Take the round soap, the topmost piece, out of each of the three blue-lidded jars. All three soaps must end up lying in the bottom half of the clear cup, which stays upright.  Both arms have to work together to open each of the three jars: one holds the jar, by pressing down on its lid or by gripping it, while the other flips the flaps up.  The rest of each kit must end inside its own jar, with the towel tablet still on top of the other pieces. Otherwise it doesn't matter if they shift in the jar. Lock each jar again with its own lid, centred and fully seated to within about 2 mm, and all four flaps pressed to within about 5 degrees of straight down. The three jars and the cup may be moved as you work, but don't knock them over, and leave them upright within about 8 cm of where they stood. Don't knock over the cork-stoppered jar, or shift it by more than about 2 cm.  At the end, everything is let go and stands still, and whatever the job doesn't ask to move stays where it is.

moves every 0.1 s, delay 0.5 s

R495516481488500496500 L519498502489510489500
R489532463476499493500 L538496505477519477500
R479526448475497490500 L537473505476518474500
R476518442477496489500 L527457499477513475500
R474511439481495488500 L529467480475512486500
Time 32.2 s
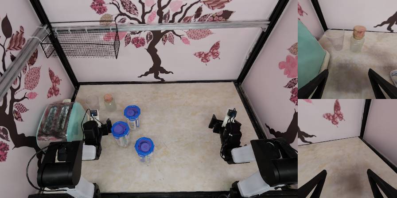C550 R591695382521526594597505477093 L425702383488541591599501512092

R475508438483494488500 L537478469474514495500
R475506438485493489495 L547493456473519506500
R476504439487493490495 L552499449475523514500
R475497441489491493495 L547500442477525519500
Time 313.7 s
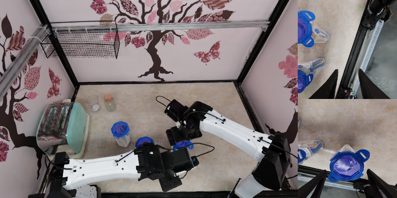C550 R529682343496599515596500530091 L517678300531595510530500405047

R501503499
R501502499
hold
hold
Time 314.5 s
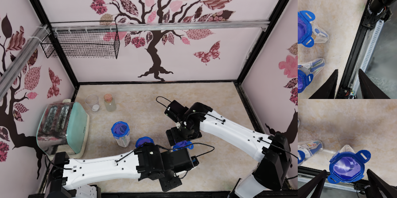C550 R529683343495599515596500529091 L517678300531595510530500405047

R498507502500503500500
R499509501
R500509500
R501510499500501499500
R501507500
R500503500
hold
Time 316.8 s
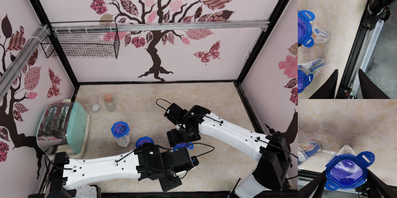C550 R530687343497599515597499526086 L517678300531595510530500405047

R506499496496500494490
R512497491492501487490
R512496491490501484504
R512495491490501484500
R505495496493500487490
R499495501495500490490
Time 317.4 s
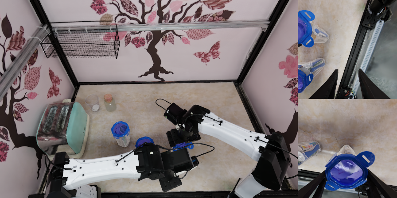C550 R530687343497599515597499526086 L517678300531595510530500405047

R500497501497500493504
R503499498497500496500
R508500494497500496490
R507500494498500497490
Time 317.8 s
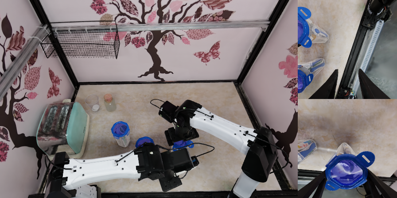C550 R529686343509599508596490526086 L517678300531595510530500405047

R505500495498500498504
R504500496
R504500496498500499490
R503500497
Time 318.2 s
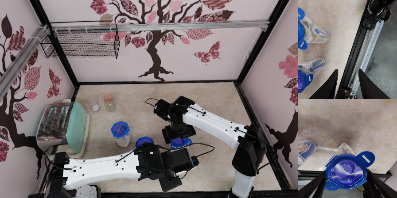C550 R528685345514599506595485526086 L517678300531595510530500405047

R501500498499500500504
hold
R501500499500500500490
R499500500
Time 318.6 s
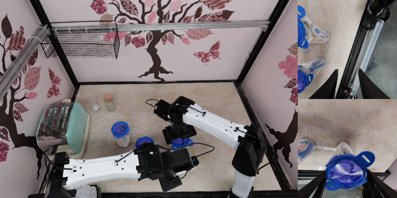C550 R529685344515599505595484527086 L517678300531595510530500405047

R498500500499500500504
R497499501
R496499501499500500490
R494498502
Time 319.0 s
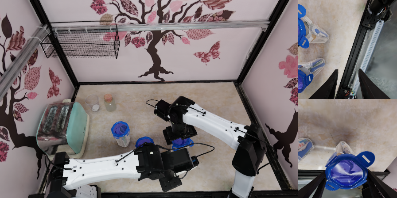C550 R529685344516599504595484527086 L517678300531595510530500405047

R494498503499500500504
R491496504
R489494506501500502490
R491496504
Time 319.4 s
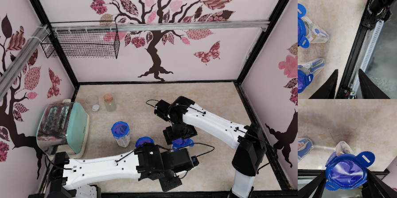C550 R529685343516599504595483527086 L517678300531595510530500405047

R495499501500500501504
R496501500
R496501500500500500490
R496501501
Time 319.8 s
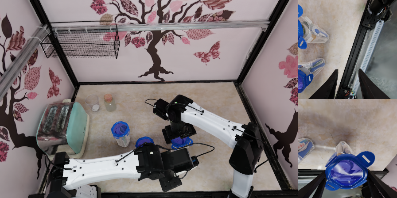C550 R528684345517599504595483527086 L517678300531595510530500405047

R496501501500500500504
R497501501
R498500501500500500490
hold
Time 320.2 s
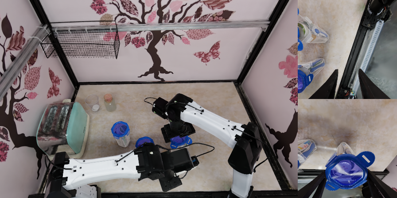C550 R527683345516599504595484527086 L517678300531595510530500405047

R500499500500500500504
hold
R500500500500500500490
hold
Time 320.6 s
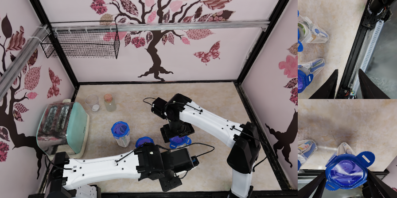C550 R526683345516599504595483527086 L517678300531595510530500405047

R501493498500500501504 L505499491500514498500
R503485496 L510498483499529496500
R490479501502498509490 L495492492499542490500
R477476506503496516490 L478486504499550484500
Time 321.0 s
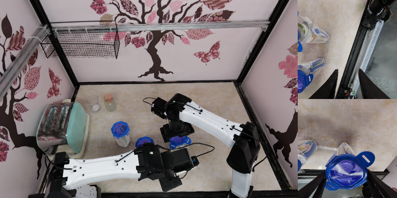C550 R526683345516599504595484527086 L517678300531595510530500405047

R499477489504497521504 L458482524500546480500
R525478472504498523500 L452477531502543477500
R549482448507501520490 L461487543497527484500
R555482441512504518490 L469499551491512493500
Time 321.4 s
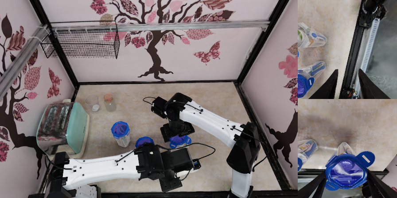C550 R526681345515599505595484527086 L518677299534594506517500401047

R532491430514494515504 L488511557485495508500
R511500421514484511500 L503515559484484518500
R485507423509473505490 L528512547492482525500
R474511431504470499490 L540511537500482531500
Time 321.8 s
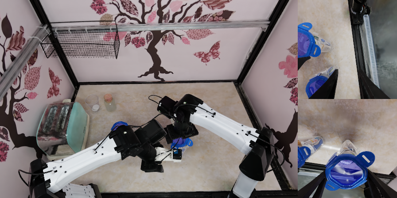C550 R530677339502600506596497527086 L505672313549587493486501401047

R467513453501478494504 L559508515507490525500
R466514468500484491500 L570507501511497518500
R475506487500494496490 L540507494507497513500
R485498497501498502490 L511506496503496509500
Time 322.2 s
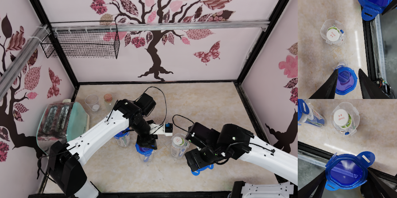C550 R542673312486598516591506542086 L503676337543589488493490401047

R494494502501500505504 L488504499500494508500
R496495502501500505500 L486502502499495506500
R496495502501500504490 L490501499499496504500
R497495502501500504490 L493500498499497503500
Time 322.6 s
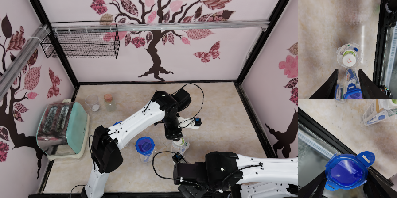C550 R533679294493599511575498566086 L528678344527596498498498400047

R497495502501500504504 L495500498
R498496502501500503500 L497499498
R498498502501500502490 L498499499
R498499502
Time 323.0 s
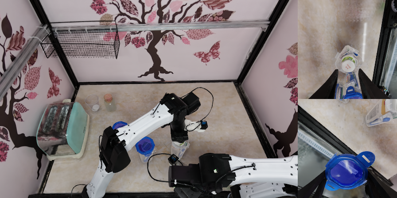C550 R531679293493599511575497567086 L529679343521598500500500400047

R499500501501500501504
hold
R500500501500500500490
R500501500
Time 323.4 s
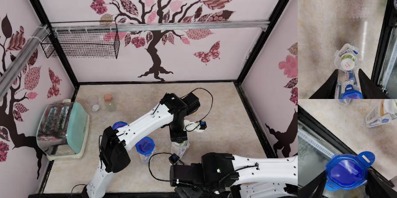C550 R531678293491599511575499567086 L528680343519598500502499400047

R501501500500500499504
L503502502501501498500
R500501500500500499490 L505506504501501497500
L503510504501501498500
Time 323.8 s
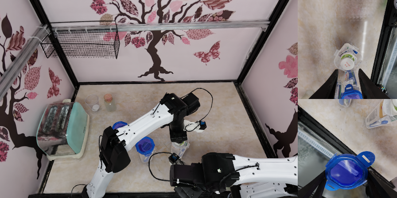C550 R530677294490599512575499567086 L528680343518598500502499400047

R501501500500500499504 L500511502500501500500
L500505501
R501501500500500500490
hold
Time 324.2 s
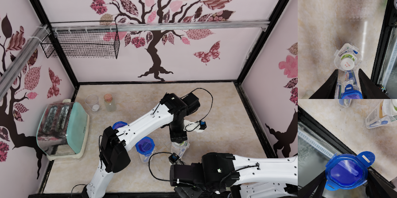C550 R530677294490599512575500567086 L528680343519598500502499400047

R500501500500500500504
hold
R500501500500500500490 L502501501501501498500
L504503502501500497500
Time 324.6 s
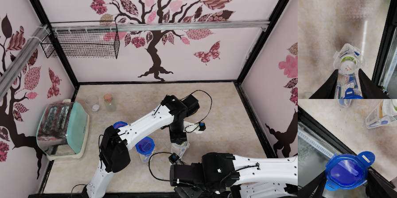C550 R530677294490599512575500567086 L528683343518598499503499400047

R501501500500500500504 L504505502
L505506502
R500501500500500499490 L503507500
L501508498499500500500
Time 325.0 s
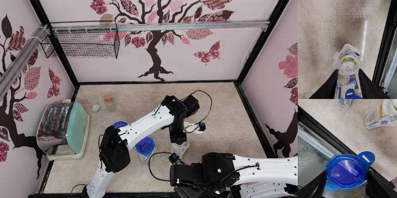C550 R530677294490599512575500567086 L528684344518598500502499400047

R500501500500500500504 L500504498
L501501499
R500501500500500500490 L501501499
L501501499
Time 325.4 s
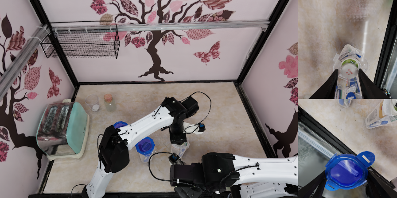C550 R530677294490599512575500567086 L528686344519598500502500400047

R501501500500500499504
L501501499
R501500500500500500490
hold
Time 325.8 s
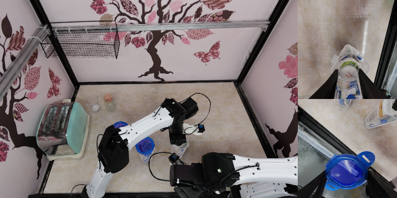C550 R530677294490599512575500567086 L528688344519598500502500400047

R500500500500500500504
hold
R500500500500500500490 L500501499500500500486
L500501499500500500486
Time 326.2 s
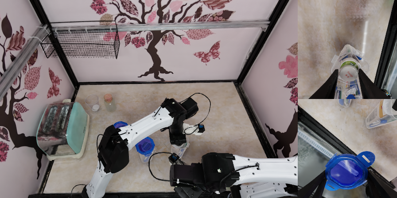C550 R530678294490599512575500567086 L528688344519598500502499400047

R500500500500500500504 L500501500500500500492
L500501499500500500493
R500500500500500500490 L500501499500500500493
L500501499500500500494
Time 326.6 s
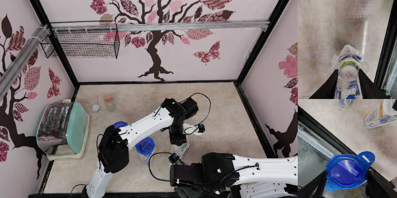C550 R530678294490599512575499567086 L528688344519598500502499400044

R500500500500500500504 L500500499500500500504
hold
R500500500500500500490
hold
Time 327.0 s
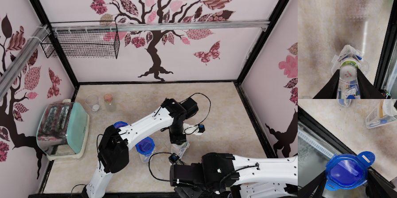C550 R530678294490599512575499567086 L528688344519598500502499400040

R500500500500500500504 L496498497499500502500
L491496495497500504500
R500500500500500500490 L486490492496500506490
L484484489495500507504
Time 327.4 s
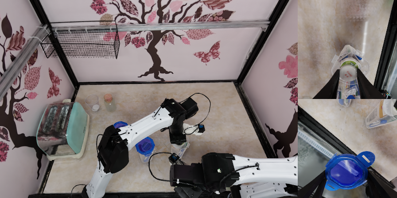C550 R530678294490599512575499567086 L528688344520598500502499400040

R501500499500500499504 L492473495497499503500
R502500499500499499500 L500465501500498500500
R503499504499501498490 L492471512500493500500
R504498508499503497490 L480483520498488502500
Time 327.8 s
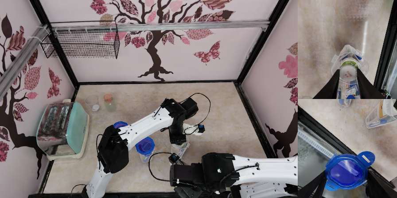C550 R530678294490599512575499567086 L528687343519598499502499400040

R504496513498505496504 L461498529494482506500
R503495517498506496500 L452502536494478507500
R502492519498506497490 L448503540495475506500
R502491519497506497490 L446504540496475506500
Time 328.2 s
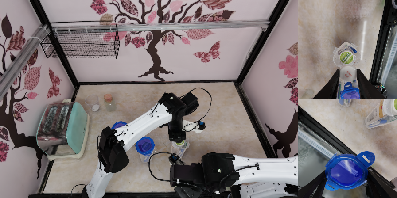C550 R530678294490599512575499567086 L527677343520598500502499400040

R502491519497507497504 L443506539496474506500
R502492519497507496500 L439507539497473506500
R502492518496507496490 L436508538497472506500
R502492519496507496490 L435506538498472506500
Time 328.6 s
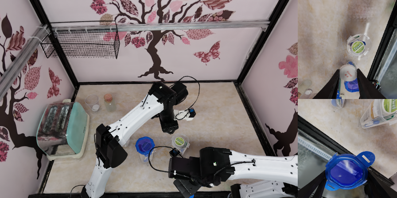C550 R531678299494599513579497561086 L516673352517599500520497402040

R503492519496507497504 L435504538499472505500
R503493518496507497500 L435506537500473505500
R503493518496507497490 L435508538500472505500
R503493518496508496490 L436510539500472505500
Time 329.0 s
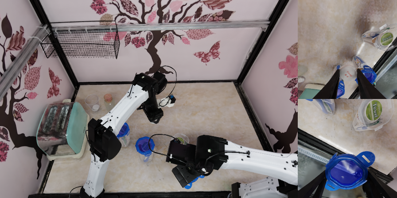C550 R532676307499599513585494552086 L498675366514599501546494412040

R503493519496508496504 L437512540501472505500
R503494518497507496500 L436514539501472505500
R503495518497507496490 L436513538502472504500
R504496518497507495490 L435512540504472504500
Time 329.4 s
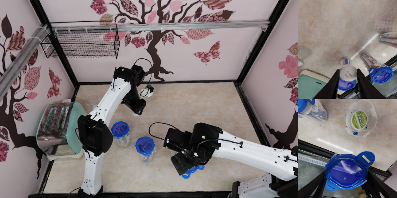C550 R532674315503599512590492543086 L477676378510599503571495429040

R501499520497505495504 L435512543507471503500
R498502520497504495500 L436513546509472502500
R498503516498502497490 L437514546511472501500
R498503513 L437514547513473501500
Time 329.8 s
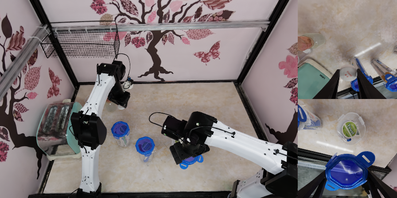C550 R533673322508599510594490534086 L457678390507600507588498453040

R499503511499499499504 L439516541512474501500
R497503512 L442516538512475500500
R496504512500499500490 L447519527509479500500
R496504512500500500490 L450522519505482500500
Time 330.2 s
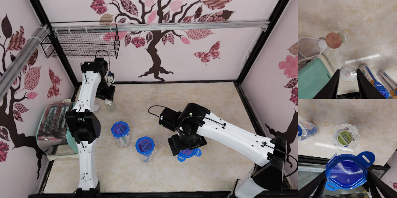C550 R532674329512599507595486527086 L437681403503599515598500480040

R497501509500500500504 L466518513503488501500
R498500507 L481513510502493501500
R498498504500499500490 L492508508501497502500
R498498503 L496507506
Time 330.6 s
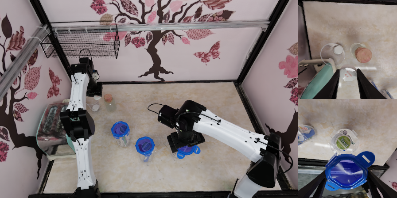C550 R532675332514599505595485527086 L419685413499597526600500506040

R498498503500499500504 L497507505
R498498503 L497507505
R499499502500499500490 L497506505
L498504503
